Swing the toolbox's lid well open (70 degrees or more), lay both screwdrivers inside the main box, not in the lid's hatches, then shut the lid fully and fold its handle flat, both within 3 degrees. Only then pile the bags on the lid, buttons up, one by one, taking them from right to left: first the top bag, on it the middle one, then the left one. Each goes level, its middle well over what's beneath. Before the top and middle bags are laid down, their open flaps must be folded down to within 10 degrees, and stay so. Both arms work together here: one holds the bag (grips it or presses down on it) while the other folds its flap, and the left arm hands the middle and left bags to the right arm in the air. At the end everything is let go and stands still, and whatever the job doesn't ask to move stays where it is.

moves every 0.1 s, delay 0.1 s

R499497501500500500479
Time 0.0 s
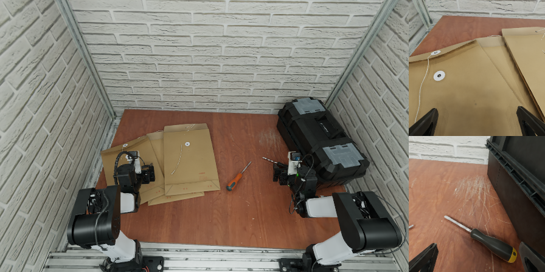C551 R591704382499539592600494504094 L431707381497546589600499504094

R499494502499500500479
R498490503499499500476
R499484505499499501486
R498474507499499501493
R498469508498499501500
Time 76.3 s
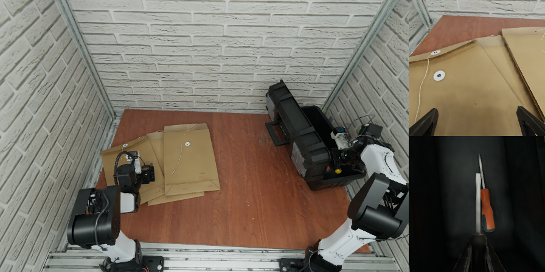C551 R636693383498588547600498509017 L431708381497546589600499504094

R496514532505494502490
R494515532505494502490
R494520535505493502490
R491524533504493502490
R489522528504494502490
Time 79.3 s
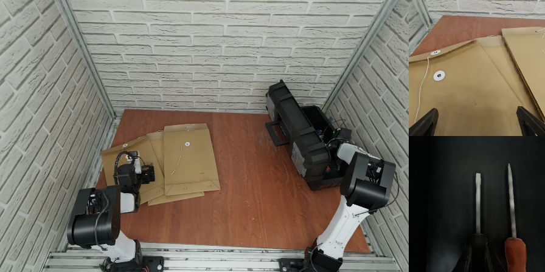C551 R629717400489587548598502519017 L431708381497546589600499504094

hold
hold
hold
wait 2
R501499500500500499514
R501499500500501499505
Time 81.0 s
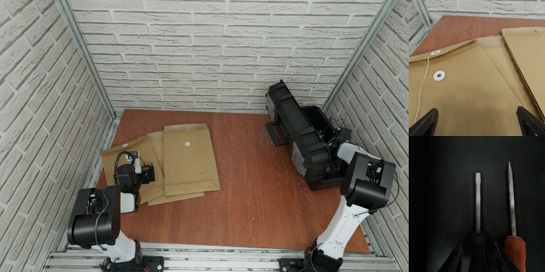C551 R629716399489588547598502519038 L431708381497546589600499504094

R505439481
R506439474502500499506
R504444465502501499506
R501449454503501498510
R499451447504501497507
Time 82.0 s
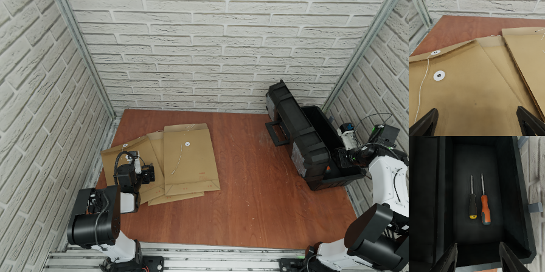C551 R630670372503579562598485514050 L431708381497546589600499504094

R487469446510499490500
R483477453511498489500
R482484459511497488500
R486494473507497491500
R484499479508497489500
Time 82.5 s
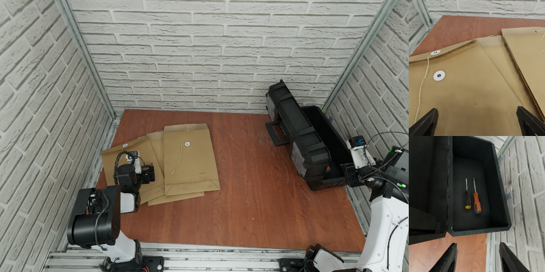C551 R624656352515565574594467510050 L431708381497546589600499504094

R481502482510496487500
R476506484511496484500
R474500488514496481500
R480499496512498482500
R487501499510501485500
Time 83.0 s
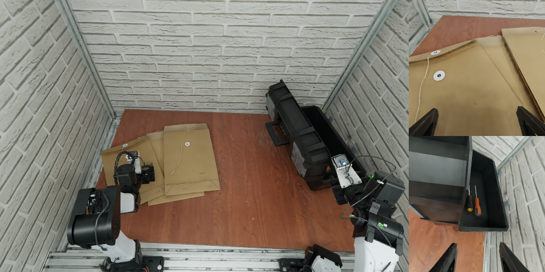C551 R612656343518551584585449513050 L431708381497546589600499504094

R493501501508504488500
R495500501509505489500
R496498501509506490500
R497499500509506490500
R497498500508507491500
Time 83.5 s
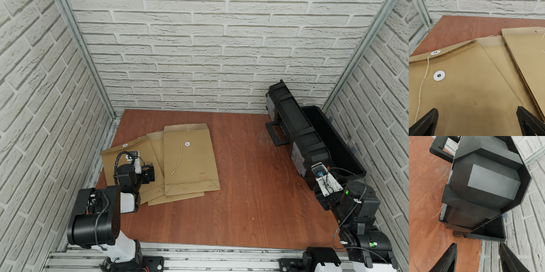C551 R602658342517542589575435516050 L431708381497546589600499504094

R497498500508507491500
R495497501508507491500
R495498501509507491500
R492498502509507490500
R489498502509507490500
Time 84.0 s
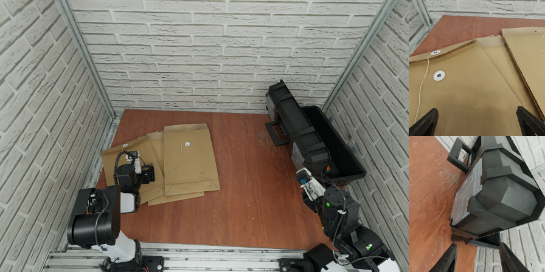C551 R593660342517535592564425516050 L431708381497546589600499504094

R481498506510506487500
R476500509510506484500
R486500507509508489500
R489497509509508489500
R488494511509507490500
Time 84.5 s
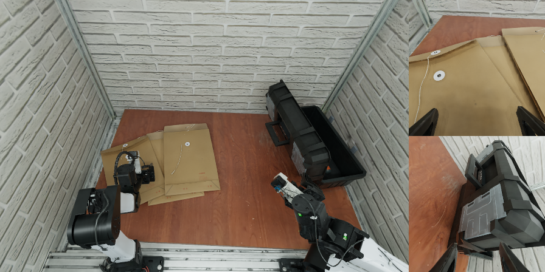C551 R581662344519526595547413514050 L431708381497546589600499504094

R483497515508504488500
R480500516507503488500
R484499517507503489509
R485496518507502491509
R486495519506502492516
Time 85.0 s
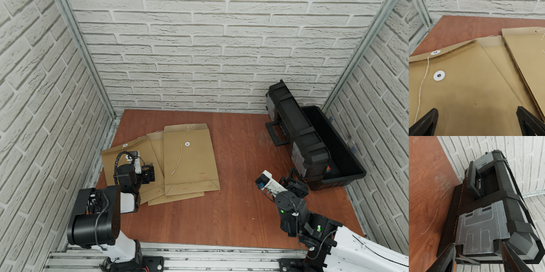C551 R573664350524518596531405510056 L431708381497546589600499504094

R488496521506503492512
R491496523506504493506
R493498525505504493500
R494499528505504493500
R494499531505503493500
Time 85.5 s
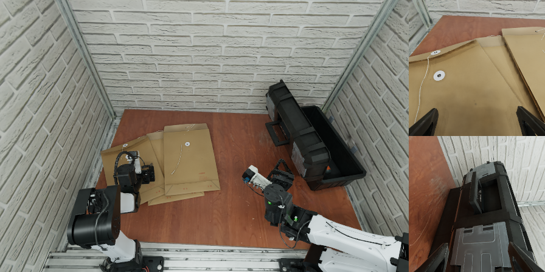C551 R566666359527512595516402508070 L431708381497546589600499504094

R494498537506503493500
R494494542506503493500
R495488531507502497500
R496486532508502498500
R499488531508502498500
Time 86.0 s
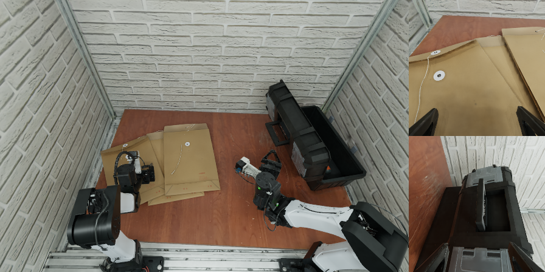C551 R564670372533508594502400508070 L431708381497546589600499504094

R501493535506503497500
R502494527505502497500
R502492521505502499500
R502492518505502499500
R503495518504502499500
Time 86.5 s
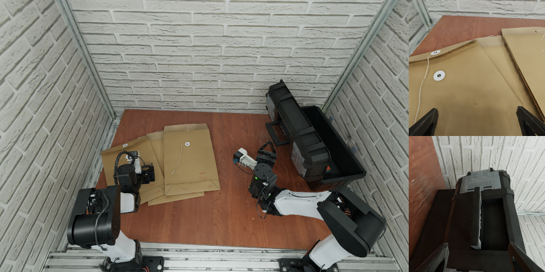C551 R563670382536504593497400505070 L431708381497546589600499504094

R504497516503502499500
R504497514503502499500
R503497512503502500500
R503497512503501500500
R504498512503501500500
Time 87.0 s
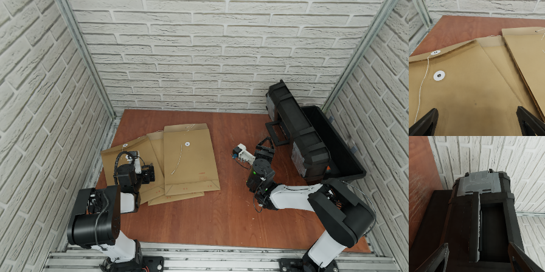C551 R563670387538502593494400504070 L431708381497546589600499504094

R505498510503501500500
R504498508
R503497505
R503497504
R503497504
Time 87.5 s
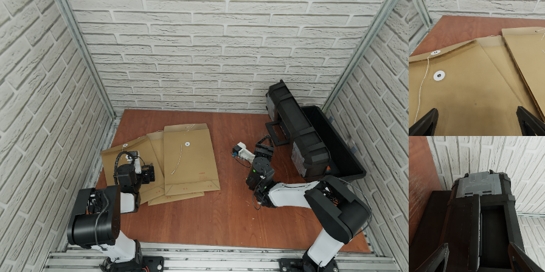C551 R563670389538501592493400504070 L431708381497546589600499504094

R503498504
R503498503
R502499502
hold
hold
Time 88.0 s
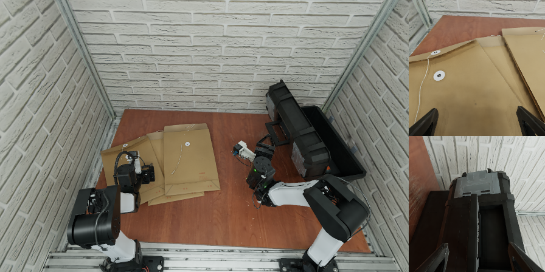C551 R564670390539499592494400502070 L431708381497546589600499504094

hold
hold
R506500507
R512499514
R511500512
R510501512
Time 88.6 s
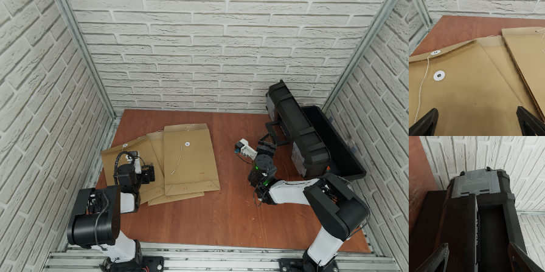C551 R567669392540499592494400501070 L431708381497546589600499504094

R506503511
R506504512
R505504509
R503505507
R502505507
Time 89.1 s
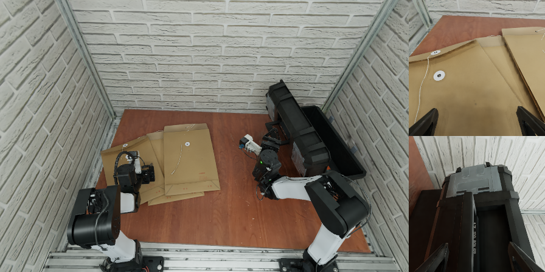C551 R571668396540498592494400500070 L431708381497546589600499504094

R504505508
R505505508
R504506507
R503505507
R501505505
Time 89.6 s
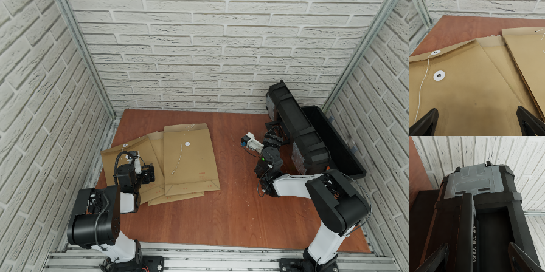C551 R573668399539498592494400500070 L431708381497546589600499504094

R500505503
R499506501
R499506500
R500505500
R500504500
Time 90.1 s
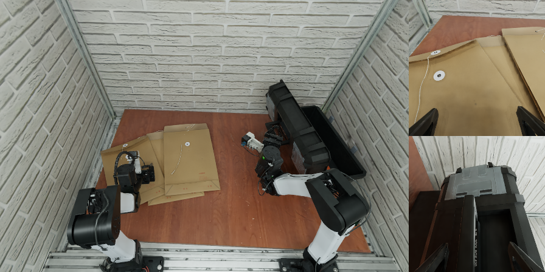C551 R573669400539499592494400501070 L431708381497546589600499504094

R500502499
hold
R500500499500501500460
R500500499500501500460
R500500499500501500460
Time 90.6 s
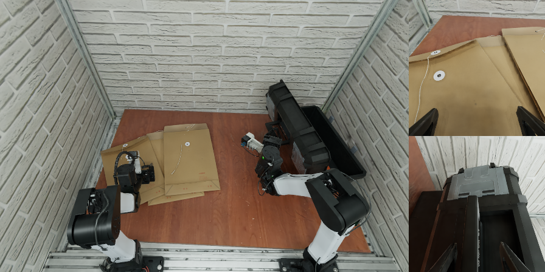C551 R573669400539500592494400502041 L431708381497546589600499504094

R500500500500500500470
R500499500500500500480
R500497499500500499488
R500497499500500499488
R501497499500500499488
R501497499
R500497499
R500497499
R501497499
R501497499
R500497499
R500497499
R500497499
R508490501500500503490
R515483502499500507490
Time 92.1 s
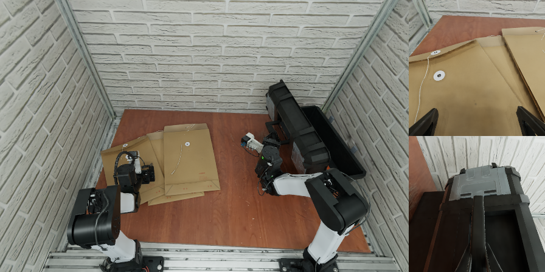C551 R573670400539501592496400503013 L431708381497546589600499504094

R521477504498500511490
R523475506497501513490
R523477507497501515490
R523479507496501517490
R524482507496501519490
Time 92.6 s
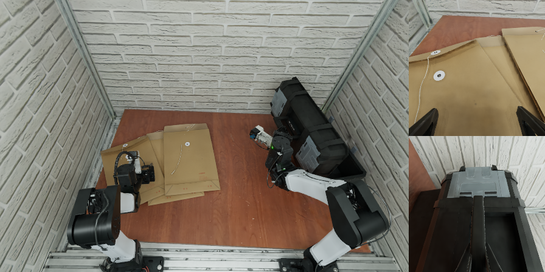C551 R581663402538509592510401505013 L431708381497546589600499504094

R525483507495501521490
R526486507495500523490
R527488506494500524490
R527491506494500525490
R527493506494500526490
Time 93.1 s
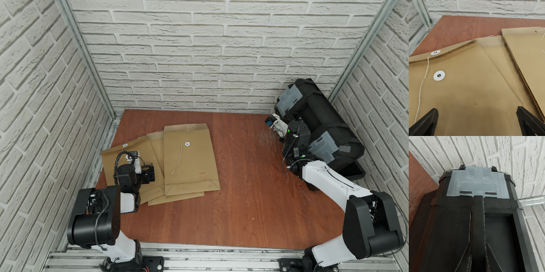C551 R593657404535523591537408510013 L431708381497546589600499504094

R527494505494500526490
R526495504493499527490
R526497504493499527490
R526498505493499526490
R526501507493500525490
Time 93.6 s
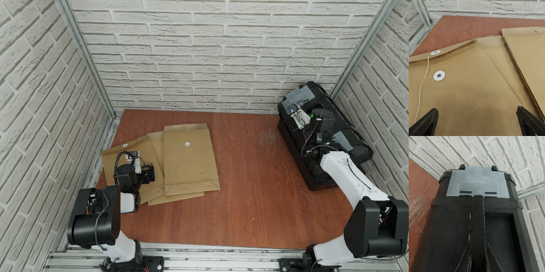C551 R605655406524539589566426515013 L431708381497546589600499504094

R527504509494500525490
R526506510494499526490
R525506511495499527490
R523507510495499528490
R522508510496499528490
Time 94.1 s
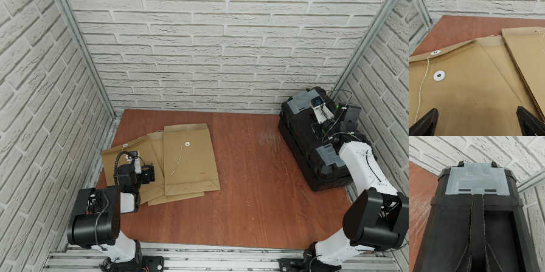C551 R618657408511553584585452519013 L431708381497546589600499504094

R519510510496499528490
R517512510497499528490
R510508508498500522490
R508508508498500521490
R505506507498500521490
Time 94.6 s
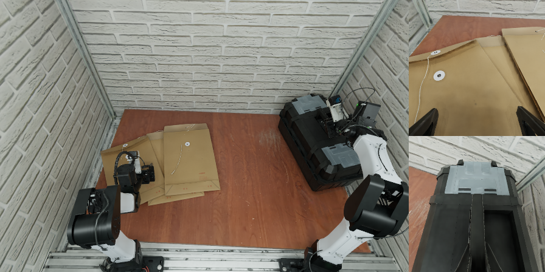C551 R628663409497558581595476521013 L431708381497546589600499504094

R506507507498500521490
R504506507499500519490
R502505507499501517490
R501504507499501517490
R502503507499501517490
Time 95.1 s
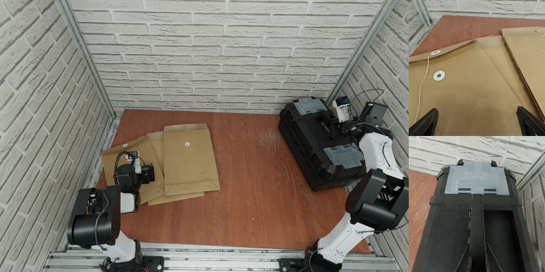C551 R632666410489560579597490521013 L431708381497546589600499504094

R502504507499501518490
R502504507499501518490
R500502506499501515490
R498500506500501513490
R497500506500501511490
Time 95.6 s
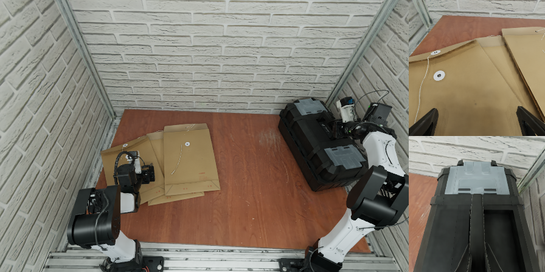C551 R633667410483560578598499521013 L431708381497546589600499504094

R497500506500501511490
R497500506500501511490
R497500506500501510490
R497500506501501509490
R496500505501501507490
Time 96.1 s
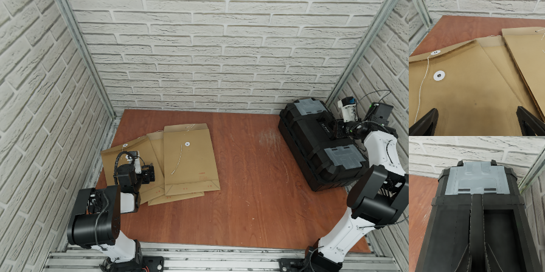C551 R634667410481560578598504521013 L431708381497546589600499504094

R497500505501501505490
R498500504501501503490
R498500504
R499500503
R499500503
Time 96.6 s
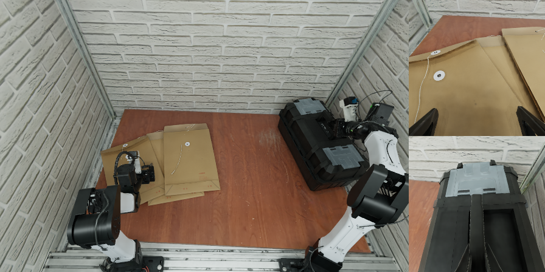C551 R634668411479558578598510518013 L431708381497546589600499504094

R499500503
R499500502
R499500502
R500500502
R499500502
R500500502
R500500502
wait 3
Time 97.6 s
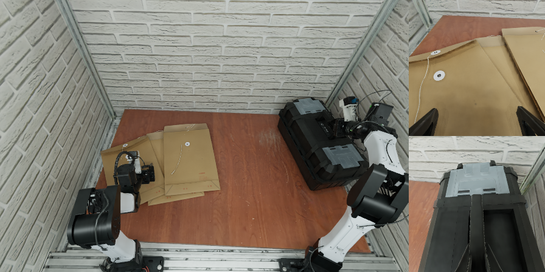C551 R633668411479558579598510519013 L431708381497546589600499504094

hold
R500500500500499499514 L507495506498504501492
R500500500500499499514 L515490511495509502492
R501497501499500494516 L521484517493513503487
R503501496495502491505 L527479519492517504491
R510502495493504488500 L531482517490519504486
